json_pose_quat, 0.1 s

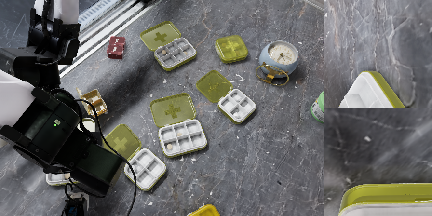R 250 -204 19, -17 12 -98, -66 -75 3, 11. L 207 -241 26, 61 -54 -58, -71 -5 -70, 0. Camera 484 -221 569, -31 34 -89, 74 67 0
{"right": {"position": [0.250, -0.204, 0.019], "rotation": [0.025, -0.930, 0.353, 0.103], "gripper": 0.011}, "left": {"position": [0.207, -0.241, 0.026], "rotation": [0.071, -0.565, 0.687, -0.451], "gripper": 0.000}}

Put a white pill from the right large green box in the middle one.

{"right": {"position": [0.250, -0.202, 0.017], "rotation": [0.036, -0.931, 0.351, 0.096], "gripper": 0.000}, "left": {"position": [0.206, -0.239, 0.022], "rotation": [0.073, -0.564, 0.694, -0.442]}}
